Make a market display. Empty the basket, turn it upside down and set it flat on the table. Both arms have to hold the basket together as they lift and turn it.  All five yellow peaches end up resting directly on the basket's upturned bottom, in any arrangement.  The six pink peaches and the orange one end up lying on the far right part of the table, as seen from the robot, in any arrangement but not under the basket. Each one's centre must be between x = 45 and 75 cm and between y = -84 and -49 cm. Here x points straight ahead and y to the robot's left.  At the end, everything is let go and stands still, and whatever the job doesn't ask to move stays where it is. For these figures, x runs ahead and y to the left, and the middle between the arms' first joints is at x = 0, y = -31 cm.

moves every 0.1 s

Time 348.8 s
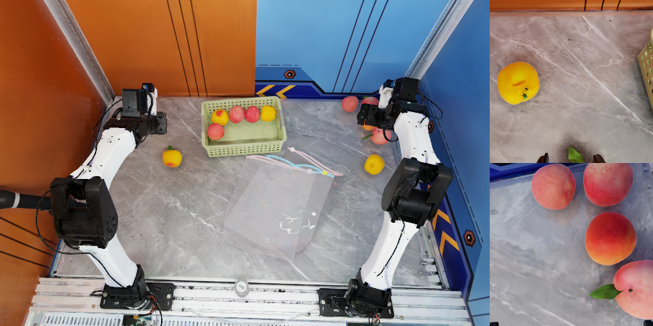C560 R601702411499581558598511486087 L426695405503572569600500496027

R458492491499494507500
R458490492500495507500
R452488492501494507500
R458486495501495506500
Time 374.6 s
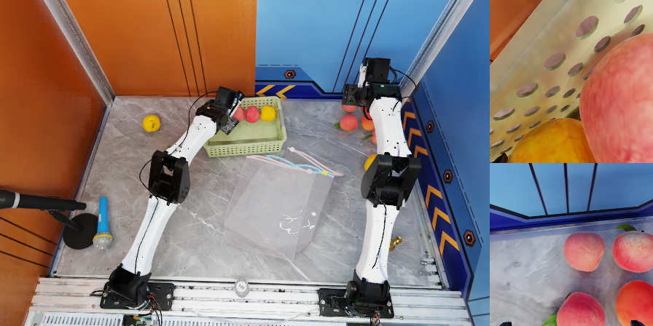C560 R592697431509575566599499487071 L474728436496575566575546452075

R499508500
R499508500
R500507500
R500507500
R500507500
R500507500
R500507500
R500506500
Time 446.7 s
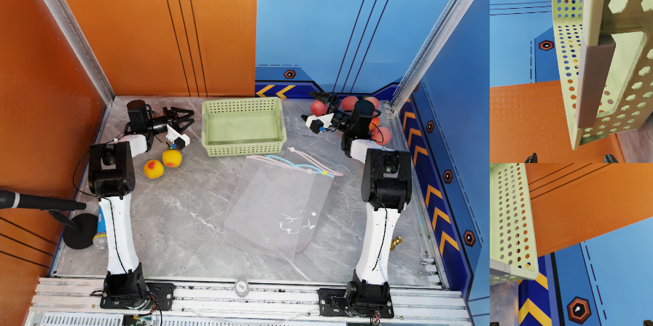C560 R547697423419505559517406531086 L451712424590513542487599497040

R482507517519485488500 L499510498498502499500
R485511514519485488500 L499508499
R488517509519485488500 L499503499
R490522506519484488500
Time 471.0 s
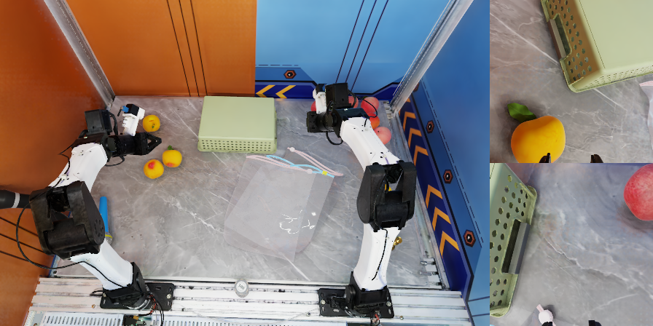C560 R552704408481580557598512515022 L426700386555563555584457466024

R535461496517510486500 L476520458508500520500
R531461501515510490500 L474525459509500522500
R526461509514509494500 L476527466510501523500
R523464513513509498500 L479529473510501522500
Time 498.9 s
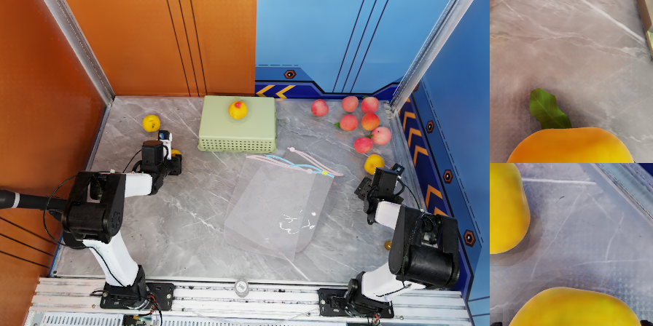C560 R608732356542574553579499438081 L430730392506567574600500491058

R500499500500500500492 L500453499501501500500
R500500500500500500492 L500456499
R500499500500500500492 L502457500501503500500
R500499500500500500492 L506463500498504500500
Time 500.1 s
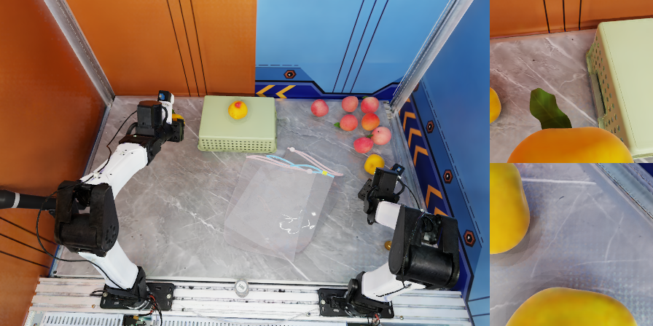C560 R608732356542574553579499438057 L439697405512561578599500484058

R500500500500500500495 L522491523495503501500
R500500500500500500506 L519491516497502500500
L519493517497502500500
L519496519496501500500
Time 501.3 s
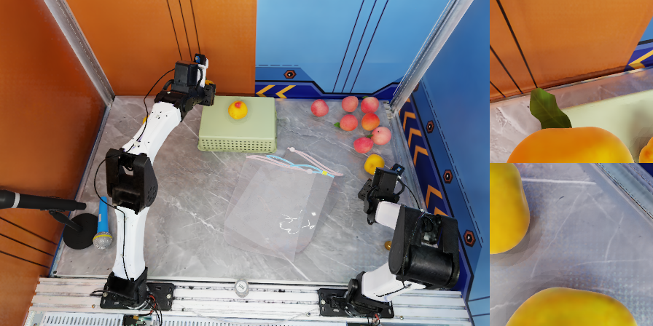C560 R608732356542574553579499438058 L465689435521559578597500474058

L520525520495502501500
L512524511495501501500
L509529506495501501500
L506529502496501501500
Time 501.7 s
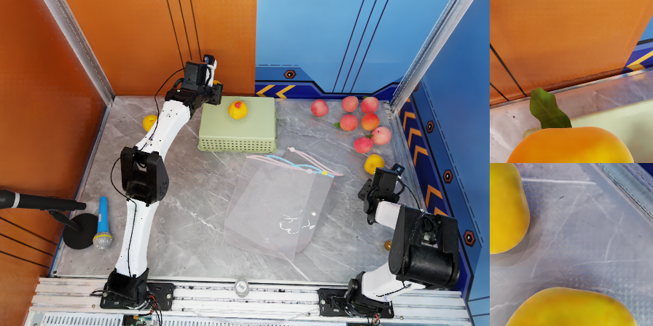C560 R608732356542574553579499438058 L469696440522561576596500472058

L507524504
L506523503498501500500
L505521502497501500500
L504515500
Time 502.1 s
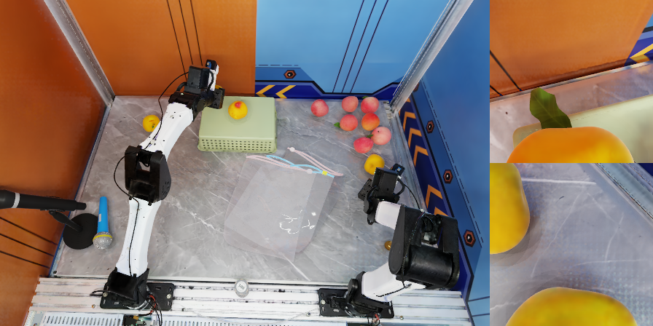C560 R608732356542574553579499438058 L470702441521563574596501472058

L503513500
L502510500
L502509500
L502513499498500500500
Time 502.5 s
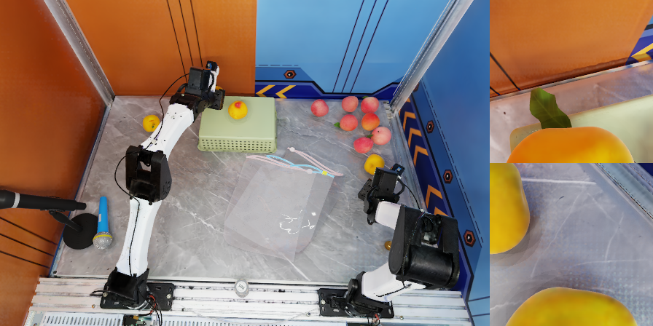C560 R608732356542574553579499438058 L470704441521563575596500472058

L502514498497500501500
L502515498497500501500
L502516498497500501500
L502514498497501500500
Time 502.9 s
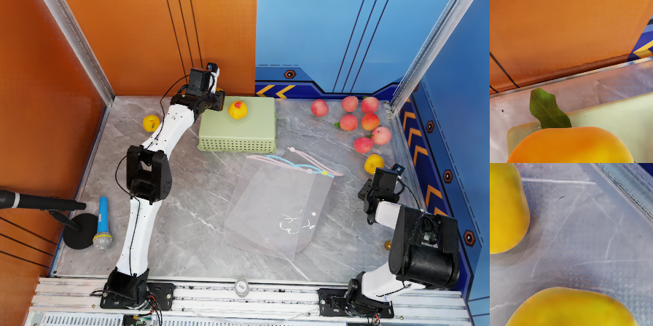C560 R608732356542574553579499438058 L470706441521564574596501472058

L502512498
L502512498
L502512498
L502511498
L502511498
L502511498
L502511498
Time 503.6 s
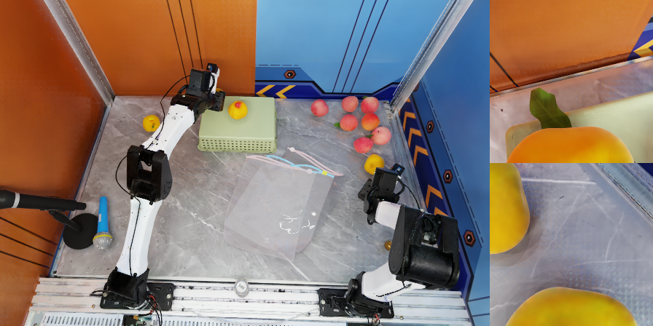C560 R608732356542574553579499438058 L470706441521564574596501472058

L502511498
L501509498
L501505499
hold
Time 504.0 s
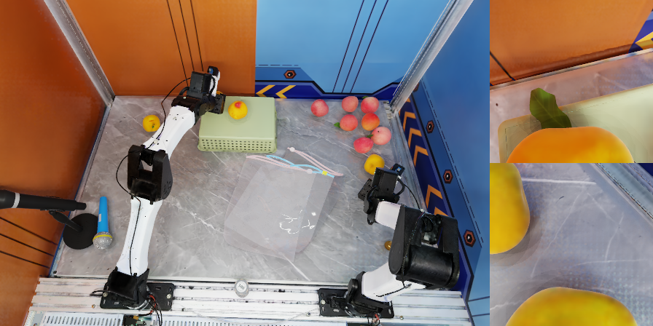C560 R608732356542574553579499438058 L470709441521566572596500471058

L501498500
L501498500
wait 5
R500490500 L499499500500499500520
R500480500 L499498500500499500520
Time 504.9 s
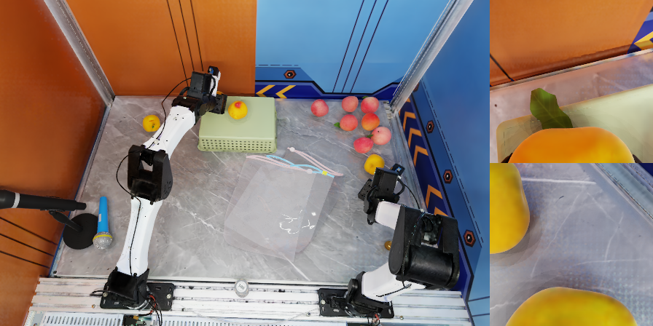C560 R607731356542574552579499438058 L470709441522566572596500471071

R500466501501497500500 L499498500500499500512
R500453504503494500500
R500459505503494500500
R494462506501491500500 L499493498
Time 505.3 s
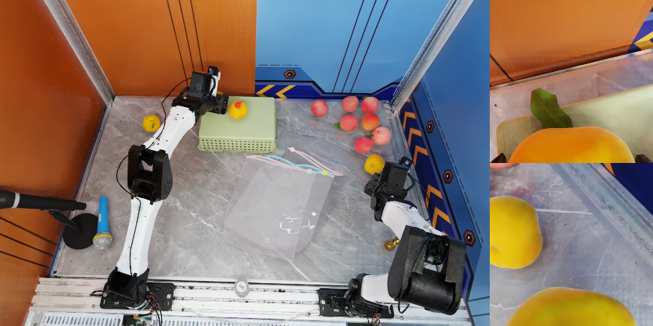C560 R608719357541572556581501441058 L470709441522566572596500471077

R488465507499489500500 L499488495
R485459509500487500500 L498483493
R487465509502490500500 L498483493
R480473514502490500500 L497477491
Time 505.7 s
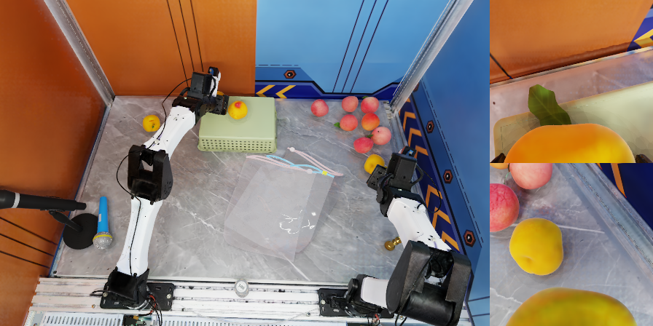C560 R606709359536571561585501448058 L470710440522567571596500471077

R470483519501490500500 L497469490
R462482526501488500500 L497462489
R471484523502491500500 L497462490
R473486523502493500500 L497458492502499500500
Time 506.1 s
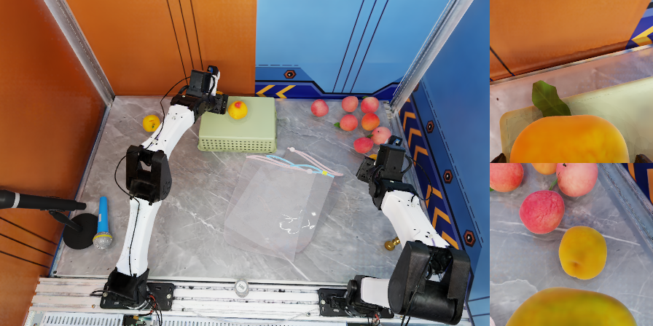C560 R597705365529570565591502458058 L470707438521567571596500471077

R471489524502493500500 L497455493502497500500
R464488529502492500500 L497451494502496499500
R472488524503494500500 L497458495502496499500
R474487524503495500500 L493471493500496500500
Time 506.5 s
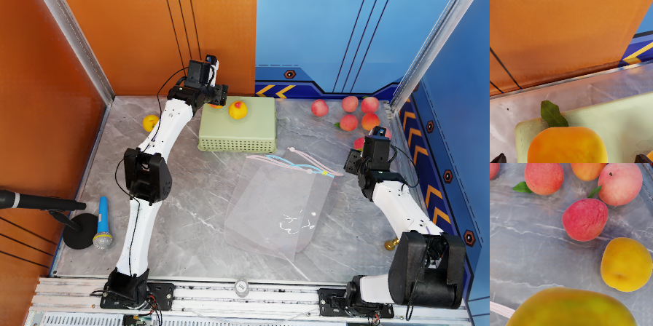C560 R587704373522570568594502467058 L470695438521564574596499473077

R472486526504495499500 L489484491498496501500
R466484531504494499500 L487486491498496501500
R472486525504495500500 L488483493499496500500
R474486525504495500500 L483481491499496500500
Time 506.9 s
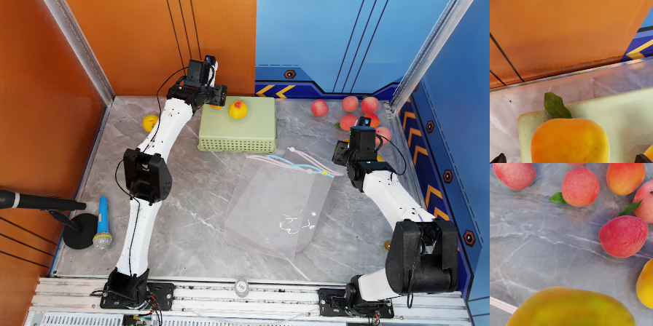C560 R578701380517569570597502474058 L469696437519567572597499475077

R472486526504495500500 L478480489498495501500
R465484531504493500500 L473479488497495501500
R470487525504494500500 L474477489498495501500
R471487524504495500500 L467481487498494501500
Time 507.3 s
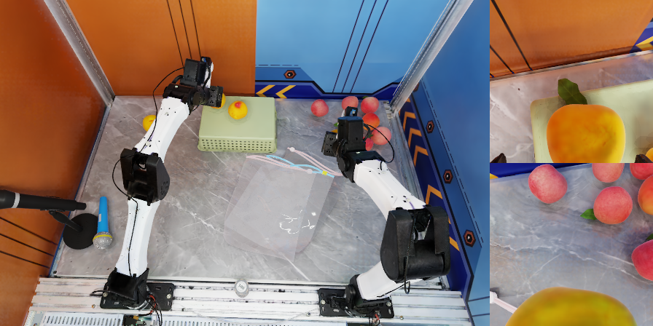C560 R569699388512567573598503481058 L465697435516571569598499478077

R470488525503494500500 L463483485498494501500
R463485531504492500500 L458486483497494501500
R469487525504494500500 L465481489500495500500
R469488523503493499500 L464483490501495500500
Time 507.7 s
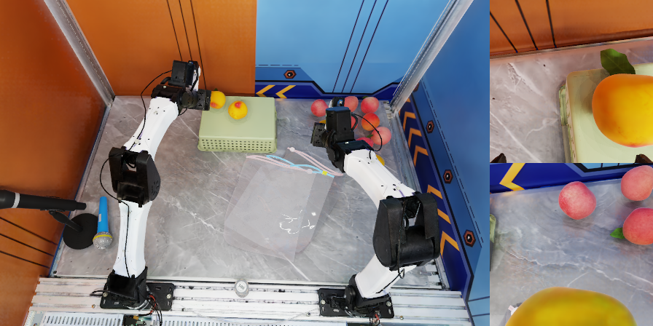C560 R560696395507565576599503487058 L454700431511575565599499484077

R467489524503492499500 L464486488501495500500
R462487529503491499500 L460488486501495500500
R468490523503492500500 L467483490503496500500
R467491522502492500500 L466481491504496500500
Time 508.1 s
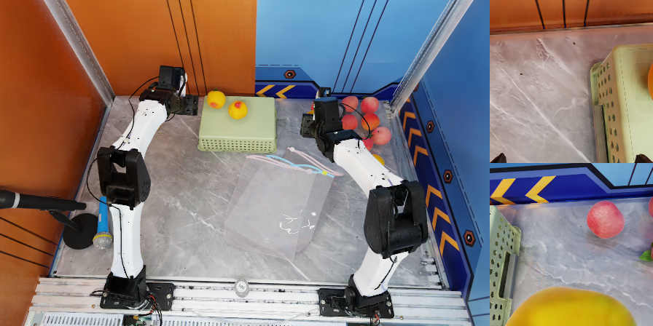C560 R551694403502563578600503494058 L443703428506578562600499491077

R465492523502491500500 L465482491503496500500
R459490528503490499500 L462486487502496500500
R465492521502491499500 L467485490502497500500
R466495519501491499500 L466488489502497501500
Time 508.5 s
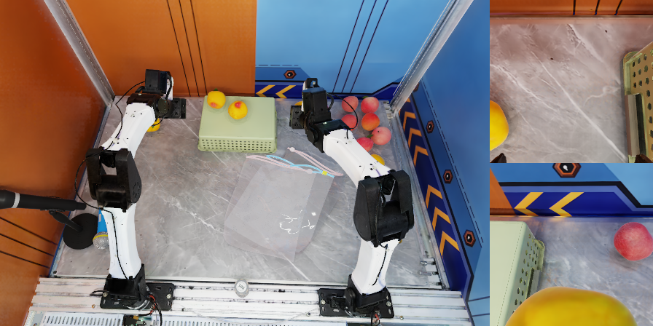C560 R542692411497561579600502502058 L432706425503580560600499497077

R466495520501491500500 L466489490502497501500
R462495525502490500500 L462492487501497501500
R470498517501492500500 L470488491
R467500517501492499500 L471491493502498501500
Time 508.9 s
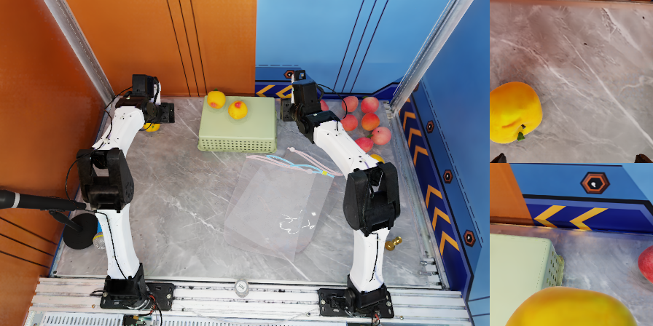C560 R534691418491560580600502509058 L421709422499582558600499503077

R465500519501491499500 L474495494502498501500
R461498524502490499500 L474499493501498501500
R458501524502489499500 L475505495501497501500
R457503523501489499500 L473508498501497502500
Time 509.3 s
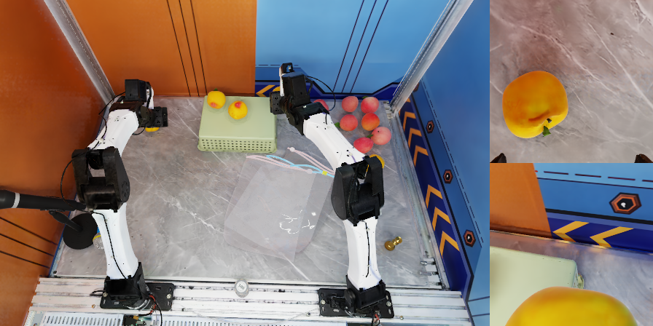C560 R525690427486558580599501517058 L414714420497583556600499506077

R460504521501489499500 L477511500500497502500
R461512519501489499500 L484507500
R462520517501488499500 L491506500
R471519511500490499500 L495507498
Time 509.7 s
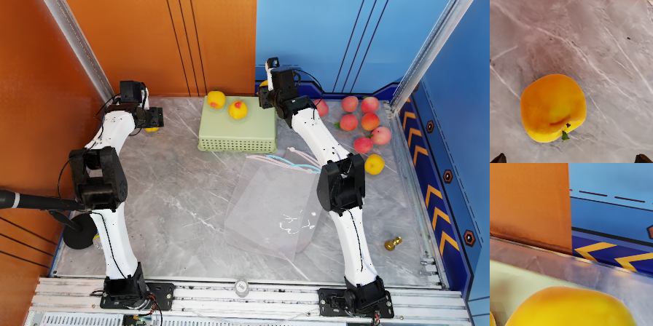C560 R515692435479555580597501525058 L411714421496582557600499509077

R476525507500490499500 L495506498
R481524503500491499500 L495506498
R482519505502492500500 L495507497
R484519505502494500500 L495506498
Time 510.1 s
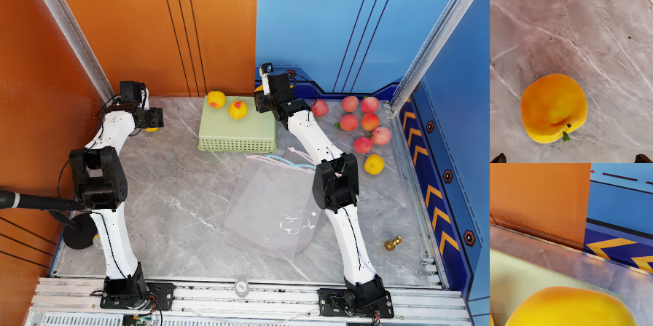C560 R512700436475557578595500531058 L410715421496582557600500508077

R487519504501495500500 L496505498
R488513502501496500500 L498503498
R489511501501497501500
R490512501500497500500
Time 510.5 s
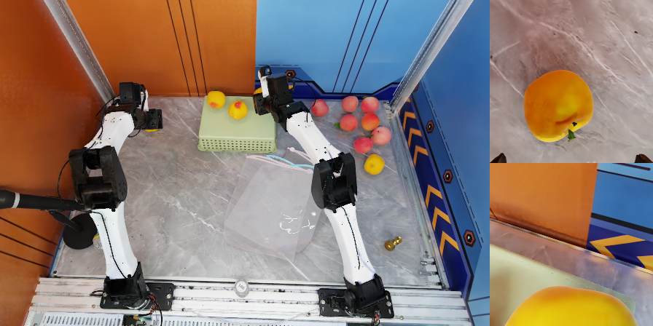C560 R511702437474558577594499533058 L409716421495583556600500508077

R490512501
R491513501
R491512501
R491509500
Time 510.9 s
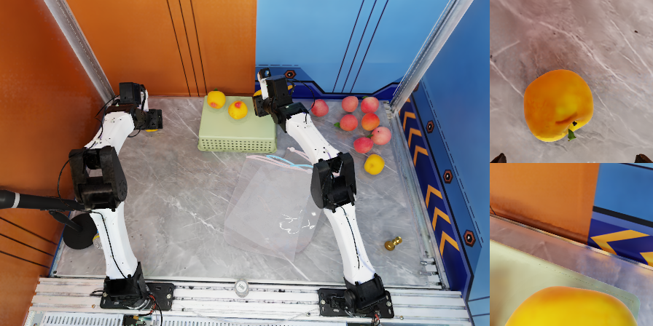C560 R511705437474559576594499533058 L409716421495583556600500508077

R491510500500498501500
R491511500
R491509501
R491509501
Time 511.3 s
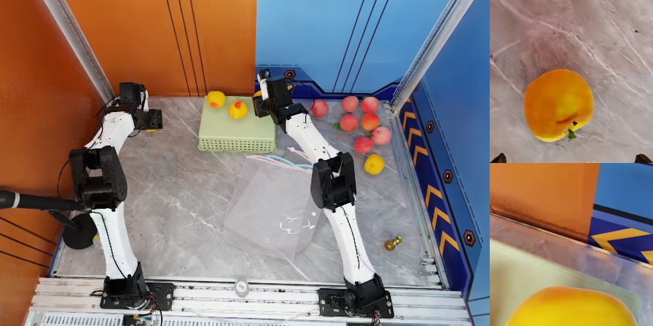C560 R511706436474559576594499533058 L409717421495583556600501508077

R491510501
R491509501 L500498501
R491508501
R491508500
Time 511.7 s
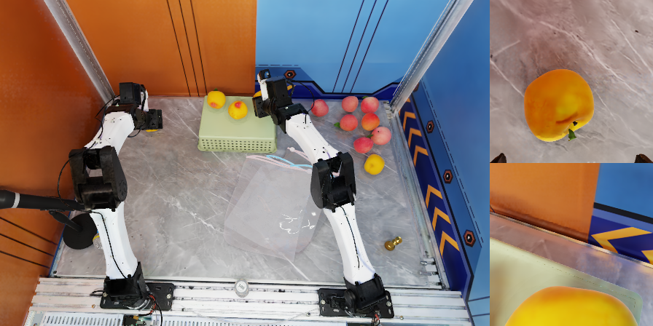C560 R511707437473559576594499533058 L409717421495583556600501508077

R491508500
R492508500
R494506499
R496503499
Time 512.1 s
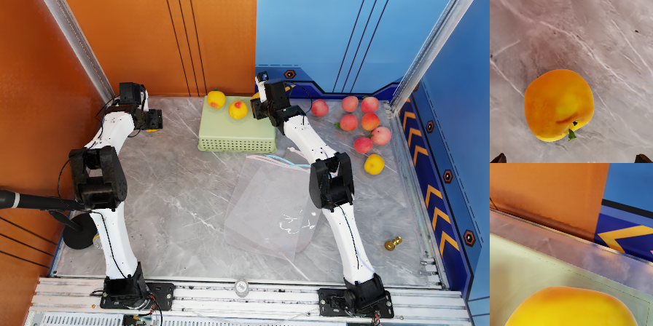C560 R509709437472559576594500535058 L409717421495583556600501508077

R499498500
R500497501
R501497501
R501497501
R501498500
R501498500
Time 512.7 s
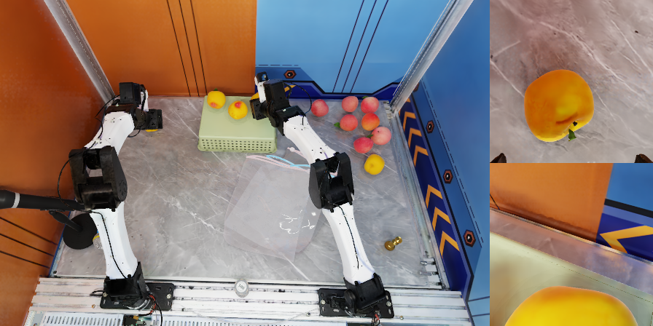C560 R509709437472559576594500535058 L409716421495583556600501508077

R501498500
R501498500
R501498500
R501498501
R501498500
R501498500
R501498500
R501498500
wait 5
R500497500
R500497500
R500497500
R500497501500500499520 L496509506500499500510
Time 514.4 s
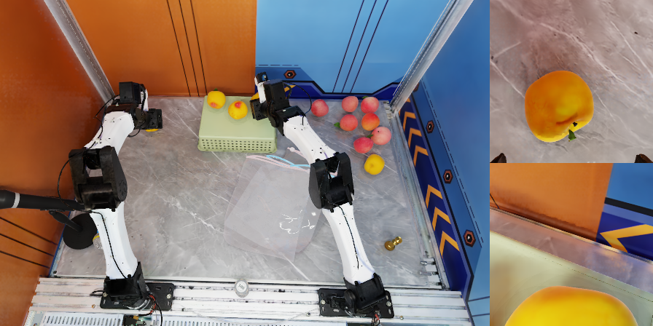C560 R509710436472559576594500535061 L409716421495583556600501508080

R500497501500500499520 L492518512500499499510
R500497500500500500513 L489526517499498499505
L488531518
R502493496 L490528517
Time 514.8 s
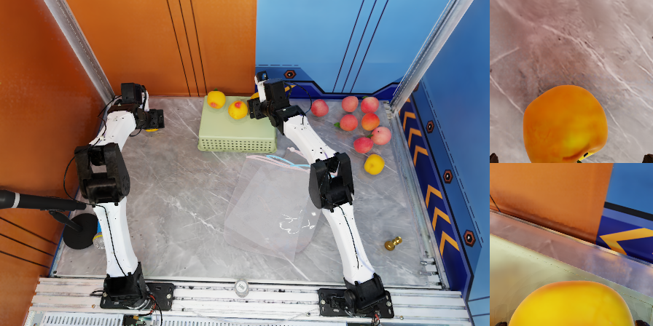C560 R508708437471558576594500535077 L407723426494584555600501509087

R503485492 L493522515
R505475488 L495518516
R506465485 L495517517
R508452484499504500500 L496512513
